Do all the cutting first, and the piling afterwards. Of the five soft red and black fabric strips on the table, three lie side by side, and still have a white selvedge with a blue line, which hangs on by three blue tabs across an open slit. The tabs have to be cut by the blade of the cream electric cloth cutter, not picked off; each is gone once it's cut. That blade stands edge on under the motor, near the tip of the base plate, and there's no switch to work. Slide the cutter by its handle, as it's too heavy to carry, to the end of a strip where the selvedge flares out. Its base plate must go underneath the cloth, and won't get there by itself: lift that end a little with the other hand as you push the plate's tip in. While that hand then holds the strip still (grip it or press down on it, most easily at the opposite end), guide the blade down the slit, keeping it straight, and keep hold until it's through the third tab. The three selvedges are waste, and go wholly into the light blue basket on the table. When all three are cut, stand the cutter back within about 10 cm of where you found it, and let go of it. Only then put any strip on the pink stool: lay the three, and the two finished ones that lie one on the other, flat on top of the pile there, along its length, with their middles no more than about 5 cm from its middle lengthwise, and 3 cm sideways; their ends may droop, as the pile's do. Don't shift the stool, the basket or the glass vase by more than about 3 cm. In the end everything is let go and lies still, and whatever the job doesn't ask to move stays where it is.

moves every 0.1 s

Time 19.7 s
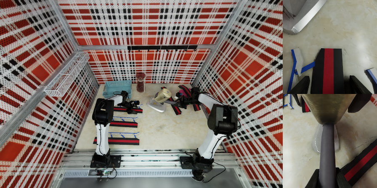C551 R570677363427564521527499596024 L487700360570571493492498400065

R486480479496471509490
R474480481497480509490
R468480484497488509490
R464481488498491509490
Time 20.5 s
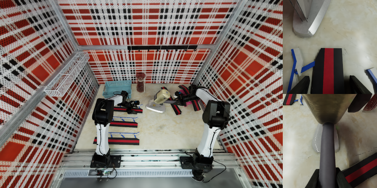C551 R569676365425565510512498599024 L487700360570571493492498400065

R471481488497494511490
R471482488497494511490
R475484489497495509490
R478486489497495508490
R480488489496496508490
R482490490496496507490
R484492490496497506490
R486493490496497505490
R488494491496498505490
R487494490496497505490
R487494490496497505490
R487494490496497505490
R487494490496497505490
R487494490496497505490
R488494491496497505490
R488494491496497505490
R488494491497497505490
R486492491497498506490 L500500500500501500475
R484489491497498507490 L500500500500501500475
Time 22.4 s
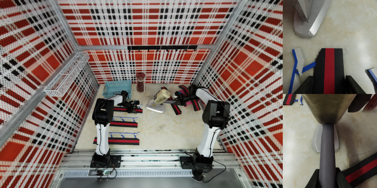C551 R569676366425566510512498599024 L487700361570571493492499400051

R482486491497498508490 L500500500500500500487
R480484491497498510490 L500500499500500500492
R478481491498498511490 L499492499500500500492
R476479491498498512490 L499484498500500500492
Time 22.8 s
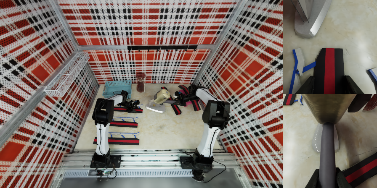C551 R568676365425565510512498599024 L487700361570571493492498400049

R474476491498498513490 L500477499
R473473492499497514490 L500470499
R461470491500497515490 L500471500
R450467491500496517490 L500474499
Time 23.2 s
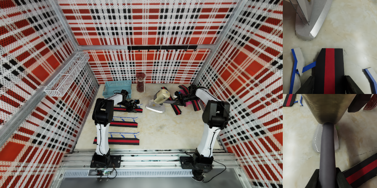C551 R567677365425565510513500599024 L487697360570571492492496400049

R439465488499495518490 L500478499
R432463486498494518490 L500481500
R437464495503495515490 L500481500
R446465506508497511490 L501481500
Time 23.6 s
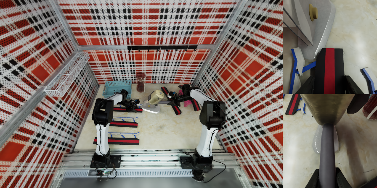C551 R554677365422563507509501600024 L487696360570571492492496400049

R462465507507499510490 L501486501
R500500500500500500490 L500500500500500500490
R500500500500500500490 L500500500500500500490
L500502500
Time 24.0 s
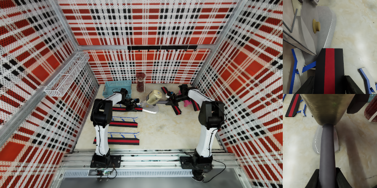C551 R552677365422563507509501600024 L487693360570571493492498400049

L500502500
L500502500
R500500500500500500490 L500502500
L500502500
L500502500
L500502500
L500502500
L500502500
L500502500
L500502500
L500502500
L500502500
hold
hold
L500502500
L500502500
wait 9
R492487501503499503490
R484474501505498507490
R478462502507497510490 L501500501
R477460501507497510490 L501499501
R477461501507497510490 L500502501
R477461501507497510490 L500505501
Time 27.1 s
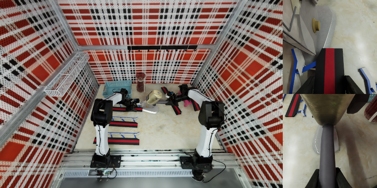C551 R551677365422563507509501600024 L487693360570571493492498400049

R478461501507497510490 L500509500
R479461501507497510490 L500511499
R483468500505498508490 L500509499
R487473500504499507490 L500506498
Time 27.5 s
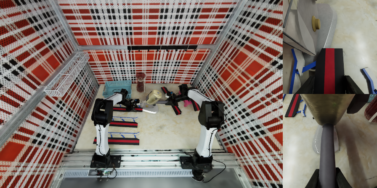C551 R551676365422563507509501600024 L487695361570571493492498400049

R489477499503499505490 L500505497
R489478499503499505490 L499504497
R491481499502499504490 L499504496
R492483499502500504490 L499504496
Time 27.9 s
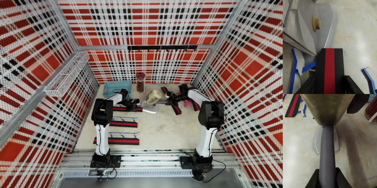C551 R551677365422563507509501600024 L487695361570571493492499400049

R494486499501500503490 L499504496
R495488499501500502490 L500502497
R497491499500500501490 L500501498
R498493499500501500490
R498493499
R498493499
R498493499
R498493499
R498494499
R498494499
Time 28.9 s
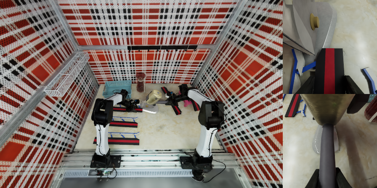C551 R551677365422563507509501600024 L487696360570571493492498400049

R498494499
R498494499
R498494499
R498494499
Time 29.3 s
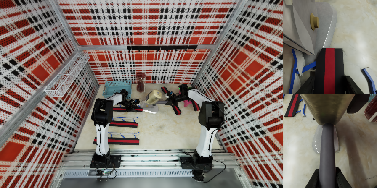C551 R551677365423563507510501600024 L487696360570571493492498400049

R498494500
R499494500
R499494500
R499495500
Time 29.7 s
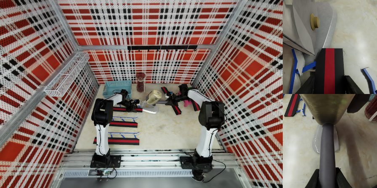C551 R551677365423564507510501599024 L487696360570571493492498400049

R499495500
R499495500 L500500500500500500514
R499495500 L500500500500500500514
R499495500 L500500500500500500510
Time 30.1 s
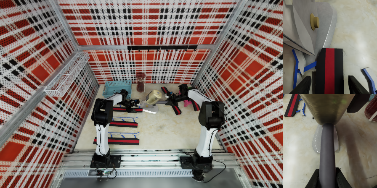C551 R551677365424564507510501599024 L487696360570571493492498400061

R499495500
R499495500
R499495500
R499495500 L491492500
R499495500 L483483501
R499495500 L470482502498494503500
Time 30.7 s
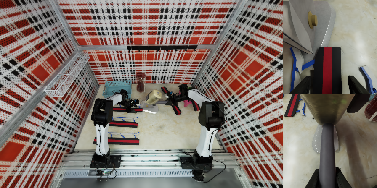C551 R551677365424564507510501599024 L485696360570571492492496400061

R499495500 L459480506498487505500
R499496500 L468481506500489505500
R499496500 L467483505500486507500
R499496500 L466487504499483509500
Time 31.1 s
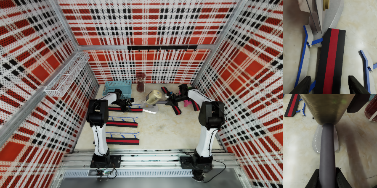C551 R551676365424564507510501599024 L474694361567575498505493400061

R499496500 L459491504497479510500
R499496500 L453492508498476511500
R499496500 L450491511498475512500
R499496500 L452491511499475512500
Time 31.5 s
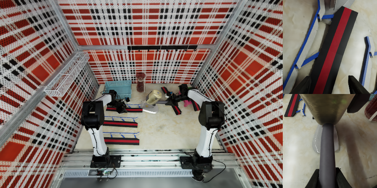C551 R551676365424564507510501599024 L461695361558581506528487405061

R499496500 L453491511499476512500
R499496500 L452492510498476513500
R499496500 L451492511498475513500
R499496500 L450492510498475513500
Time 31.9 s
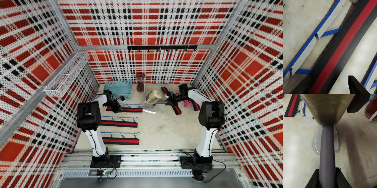C551 R551676365424564507510501599024 L447696362546588513550486415061

R499496500 L450491509498475513500
R499496500 L449491509499475513500
R499497500 L452490509499476513500
R499497500 L457489510500479512500
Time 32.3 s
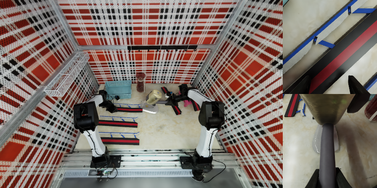C551 R551676365424564507510502599024 L434698363533593517570488429061

R499497500 L463487510501482511500
R499497500 L472486511502487509500
R499497500 L474486511503488508500
R499497500 L476486511503490508500
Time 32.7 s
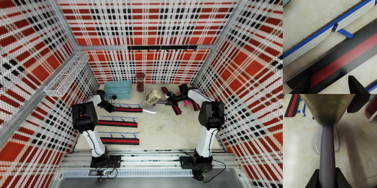C551 R551676365424564507510502599024 L427698363525595518579491439061

R499497500 L477486510503490507500
R499497500 L479486511503491506500
R499497500 L480487510503492506500
R499497500 L481487510503493506500
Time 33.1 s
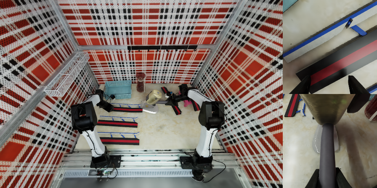C551 R551676365424564507510502599024 L423698364520596519583494444061

R499497500 L482489509502493505500
R499497500 L483489508502493505500
R499497500 L485490508502495504500
R499497500 L489492506502496504500
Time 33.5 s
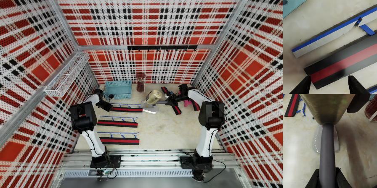C551 R551676365424564507510502599024 L421697365517597520585495448061

R499497500 L491492506502497503500
R499498500 L492492506502498503500
R499498500 L492492506502498503500
R499498500 L493492506502498503500
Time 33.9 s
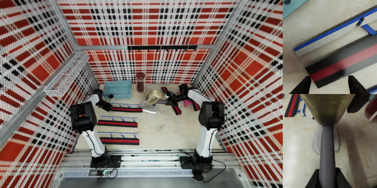C551 R551676365424564507510501599024 L420697365516597520586497449061

R499498500 L494493506502498502500
R499498500 L495495504
R499498500 L497496502
R499498500 L499498500
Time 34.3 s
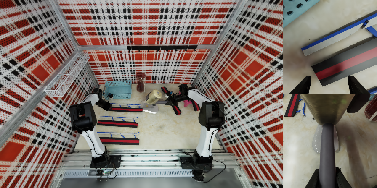C551 R551676365424564507510501599024 L418695366514597521587498450061

R499498500
R499498500
R499498500
R499498500
hold
R499498500
hold
R499498500
R498499502 L499502500501501500460
R497499503 L497505500501501500460
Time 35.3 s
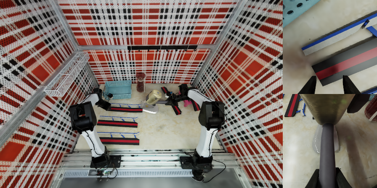C551 R551676364424564507510501599024 L418695366514597521587498450033

R496499505502500501490 L495508500501501500464
R495500506 L493511499500501500485
R494501508503500501490 L495514499500501500494
R493501509504501501490 L498517499
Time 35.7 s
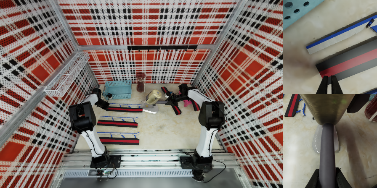C551 R551676365424565507510501599024 L416696367513596523587500451005

R492502511505501501490 L501525493
R491502512506501501490 L502530487
R478501512505501502490 L502526488
R466500514506501502490 L500516495
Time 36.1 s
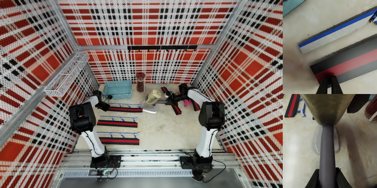C551 R550675364425565507511502599024 L417699365514596524587500451005

R456500517508501502490 L500516494
R450502519510501502490 L500516494
R448506525511501502490 L500516494
R450509530512502502490 L500516494
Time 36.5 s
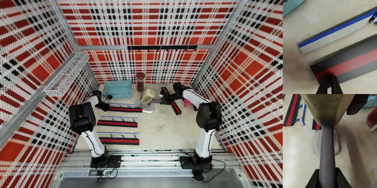C551 R537673365424565508511501599024 L417699365514596524587500451005

R450508533513503502490 L501516494
R449507537514504501490 L501516494
R448508539515505501490 L500516494
R445508541516505501490 L500516494
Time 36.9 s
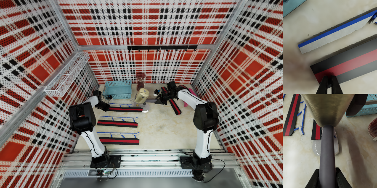C551 R525671366425565509512501599024 L417699365514596524587500451005

R444511542517505501490 L500516494
R443514543517505501490 L501516494
R444515543517506501490 L500516494
R444515543517506501490 L500516494
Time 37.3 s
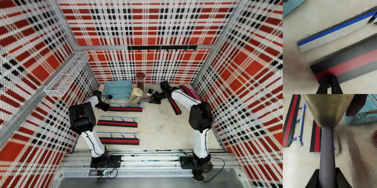C551 R513671367425566509513501599024 L417699365514596524587500451005

R444516542517506501490 L500516494
R445516541517506501490 L500516494
R447516540517506502490 L501516494
R449517539518506502490 L501516494
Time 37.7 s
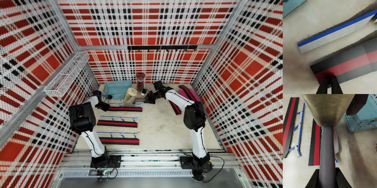C551 R502672368426567509513501599024 L417699365514596524587500451005

R452516538518506502490 L500516494
R453514538518506502490 L500516494
R453513537518507502490 L500516494
R453512536518507503490 L501516494
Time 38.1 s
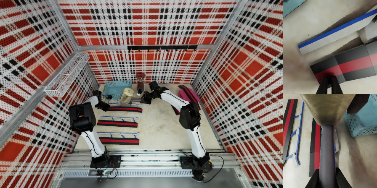C551 R494673368427568509514502599024 L417699365514596524587500451005

R461511536518507503490 L500516494
R468510536518506504490 L500516494
R474510537518506504490 L501516494
R476509537518506504490 L501516494
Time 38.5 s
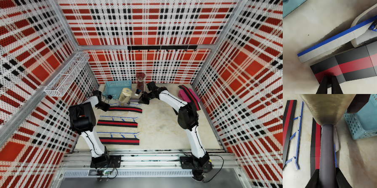C551 R491673368427568509514502599024 L417699365514596524587500451005

R479509532515504504490 L500516494
R482508526512502505490 L500516494
R483507526512502505490 L501516494
R486506521510501505490 L501516494
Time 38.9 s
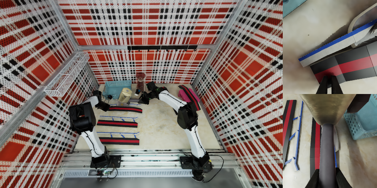C551 R491674368427568509514502599024 L417699365514596524587500451005

R488506518509500505490 L500516494
R490505515507499506490 L500516494
R490506515507499506490 L501516494
R491505512505499506490 L501516494497501500500
R493505510504498506490 L501516494
R494505507503497506490 L500516494
R496505504501496506490 L500516494
R495504505501496506490 L501516494497501499500
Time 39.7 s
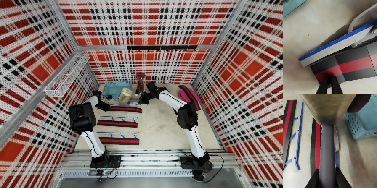C551 R491674368427568508514503599024 L417699365514596524587500451005

R495504505502497507490 L501516494
R494504506503497507490 L500516494
R494504507503497507490 L500516494
R494504506503497507490 L501516494
R494504506503497507490 L500516494
R493504506503497506490 L500516494497501500500
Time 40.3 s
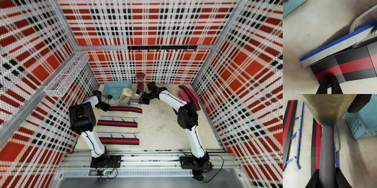C551 R491675368427568508514504599024 L417699365514596524587500451005

R493502506503497506490 L501516494
R492501505504497505490 L500516494
R492500505503497505490 L501516494497501500500
R491499504503498504490 L500516494497501500500
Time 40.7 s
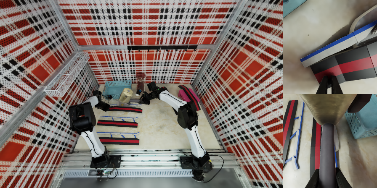C551 R492675369426566507513504599024 L417699365514596524587500451005

R491498503503498504490 L500516494497501500500
R491497503503498503490 L501516494497501500500
R491497503503499503490 L501516494497501500500
R491496502503499503490 L500516494497501500500
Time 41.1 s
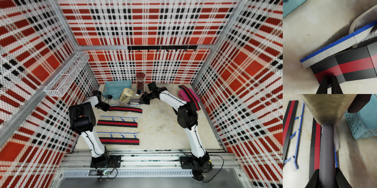C551 R492676369425566506512504599024 L417699365514596524587500451005

R491496502503499503490 L500516494497501500500
R492496502503499503490 L501516494497501500500
R492496502502499503490 L500503497497502500522
R492496501502499502490 L500491500497502500522
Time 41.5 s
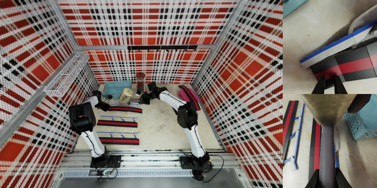C551 R492676369425565507512503599024 L417699365514596524587499450021

R492496501502500502490 L502490504499509498512
R493496501 L503489510501515497500
R493496501 L505495511503520495500
R495496501 L508502509502522494500
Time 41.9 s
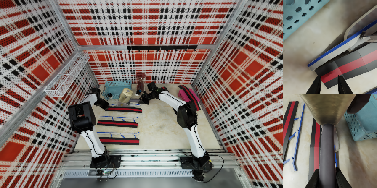C551 R490676369424565507511502599024 L417694368518595525580501440027

R496496501 L510505508502523493500
R498496501 L511504509502524492500
R499496501 L511502510503525492500
R500496501 L511501510504525492500
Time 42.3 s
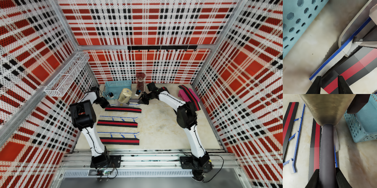C551 R490676369424564507511502599024 L418694373527593524566500425027

R500496501 L510504504502519493500
R501496501 L509507500500512494500
R501496501 L508511497499507495500
R501496501 L506513498499504496500
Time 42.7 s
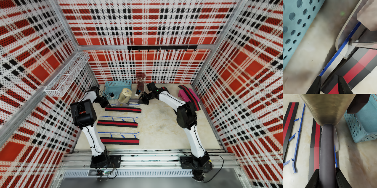C551 R490676369424564507511502599024 L419695374532592522557500418027

R501496501 L505515498499503496500
R501496501 L505518498498502496500
R501497501 L505519497498502496500
R501497501 L505519497498501496500
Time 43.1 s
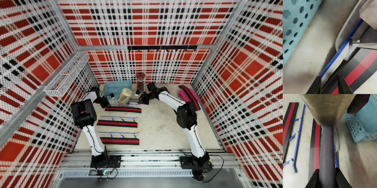C551 R490676369424564507511502599024 L419697374533592522556500417027

R501497501 L502525490494501498500
R501497501 L500529486491500500500
R501497501 L499532483489500501500
R501497501 L499528484490500501500
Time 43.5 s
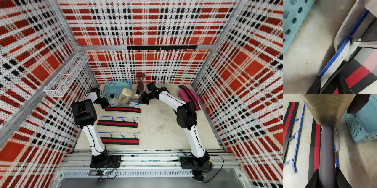C551 R490676369424564507511502599024 L419699373533592520556498417027

R501497501 L498532481488499502500
R501497501 L497535478486499503500
R501497501 L497538477485499503500
R501497501 L496540476485499503500
R500497501 L496542475484499504500
R501497501 L495545473483499504500
R501497501 L495547471482499505500
R500497501 L494549470481498505500
R500497501 L494549470481498505500
R500497501 L494548470481499505500
R501498501 L494548470481499505500
R501498501 L494549470481499505500
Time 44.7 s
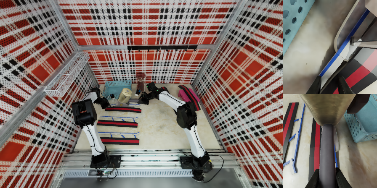C551 R489676369424564507511503599024 L419699373533592520556498417027

R501498501 L494548470482499505500
R501498501 L494548470482499505500
R501498501 L495549470482499505500
R501498501 L494548470482499505500
R500498501 L494551468482499506500
R500498501 L494554467481499506500
R500498501 L494556465481499506500
L494556464481499506500
L495556464480499506500
